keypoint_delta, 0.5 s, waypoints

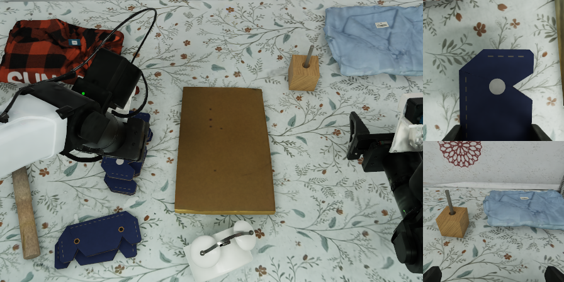R 301 585 363, -5 18 98, 100 -2 5, 93. L -150 629 338, 6 94 35, 99 0 -17, 60. Camera 696, 1 88 48, 100 -1 0

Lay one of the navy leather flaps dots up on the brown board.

R500500500 L638500559465500515503500489
